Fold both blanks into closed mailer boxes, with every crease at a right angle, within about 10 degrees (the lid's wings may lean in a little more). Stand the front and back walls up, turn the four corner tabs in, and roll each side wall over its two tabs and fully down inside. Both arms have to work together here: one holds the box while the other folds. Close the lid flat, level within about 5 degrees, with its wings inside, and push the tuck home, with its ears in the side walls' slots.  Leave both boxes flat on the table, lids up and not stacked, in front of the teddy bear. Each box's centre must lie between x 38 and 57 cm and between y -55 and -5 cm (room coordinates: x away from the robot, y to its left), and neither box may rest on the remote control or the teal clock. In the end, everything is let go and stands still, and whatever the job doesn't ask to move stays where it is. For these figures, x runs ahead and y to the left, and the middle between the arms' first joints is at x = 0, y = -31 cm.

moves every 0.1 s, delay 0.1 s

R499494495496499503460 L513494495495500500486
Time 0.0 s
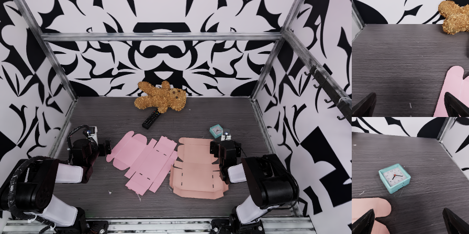C551 R564704377519546587598485486086 L410701376497544590600502503092

R497488490492497506460 L526488491490500500486
R496483488490497509469 L532482489489500500492
R496480488488497511489 L532476490488498499500
R496487484484496512494 L529484486484496500500
R496494481482496511500 L526492483482495500500
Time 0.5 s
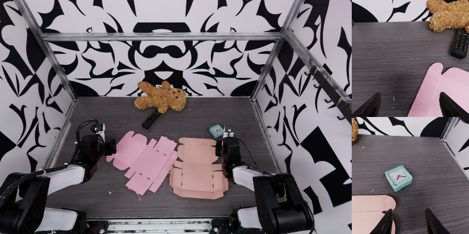C551 R563696374512553584599492491045 L424694373501553585600502498082

R494497478482496511500 L526498478481495501500
R492497476481496512500 L526501475481494501500
R492496477483496512500 L525501475483494501500
R492495475484496512500 L526498476484494501500
R491496473484496512500 L526498476484494501500
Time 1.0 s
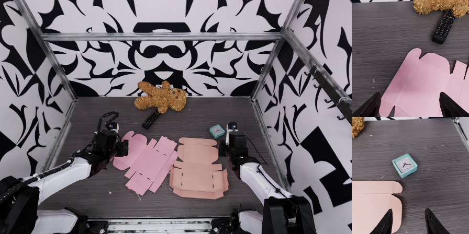C551 R561693366500570571600503497045 L440693365502570571600501497082

R490497473484496512500 L525500477484494501500
R489495473485496512500 L525502476483494502500
R489494472485496513500 L526502474483494502500
R489494473486496512500 L525501475484495502500
R489493473485496513500 L525500475484495502500
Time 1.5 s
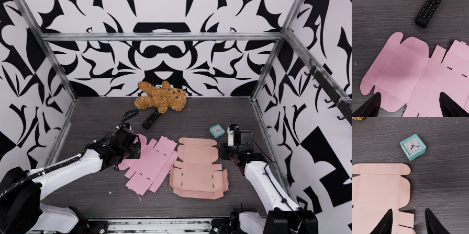C551 R559692358489580559599514499045 L454692358502581558600500497082

R488492473485496512500 L524500475484495503500
R488492474486496512500 L524500476484495503500
R490494479490496509500 L515501480487496503500
R491495481491496508500 L510502481488496502500
R492494483492496507500 L508502482489497502500
